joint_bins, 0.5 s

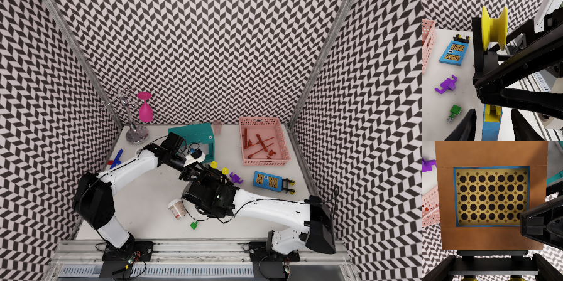R joints 71 81 66 -46 62 -92, 242 -64 239, 91 -7 -42, 28 84 46, 83. L joints -31 97 76 -41 61 47, 248 -13 206, -26 -87 -42, -96 19 20, 38. Camera -119 -55 878, 64 1 -77, 0 -100 -1

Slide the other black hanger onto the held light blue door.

126 143 145 81 103 208 114 157 111 130 107 125 134 106
